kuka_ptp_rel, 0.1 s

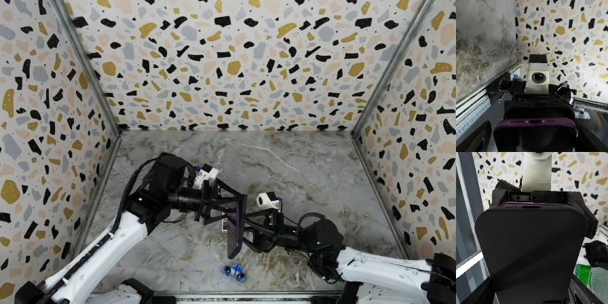R joints 55 65 21 61 -27 102, 132 18 298, 12 96 25, -2 25 -97, 74. L joints -28 64 54 -23 56 -65, 189 42 295, 2 -96 -29, 4 -29 96, 80. Camera -138 62 889, 65 -1 -76, 0 -100 1

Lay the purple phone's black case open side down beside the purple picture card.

R: GRIP(63.7)
L: GRIP(79.3)
